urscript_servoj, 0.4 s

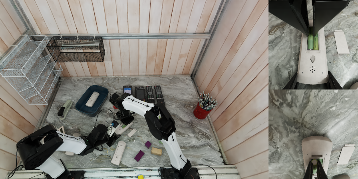R joints 44 125 99 -64 -1 91, 299 -12 34, -3 2 -100, -74 -68 1, 9. L joints -47 92 21 33 -1 -1, 240 45 13, 53 -57 -63, -73 -68 0, 48. Camera -138 -68 891, 64 -1 -77, -2 -100 -1
servoj([0.7641, 2.1880, 1.7329, -1.1165, -0.0257, 1.5931]) # right
rq_move(230) # right
servoj([-0.8251, 1.6085, 0.3652, 0.5697, -0.0146, -0.0162]) # left
rq_move(122) # left

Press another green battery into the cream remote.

servoj([0.7670, 2.1918, 1.7485, -1.1338, -0.0445, 1.5878]) # right
rq_move(247) # right
rq_move(141) # left
